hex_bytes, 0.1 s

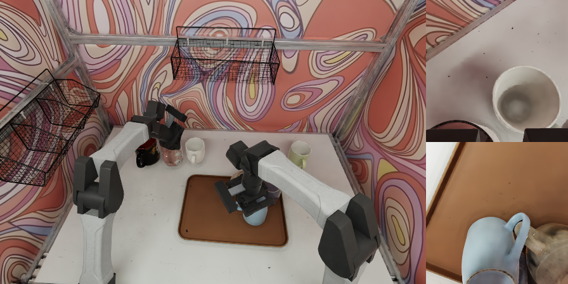R 147 667 388, 0 100 5, -44 -4 90, 74. L -152 683 623, 48 74 47, 70 -1 -71, 6. Camera 790, 0 72 69, 100 1 0

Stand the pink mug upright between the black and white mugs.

8018028228008008000207D38038207F77F67F8FFF
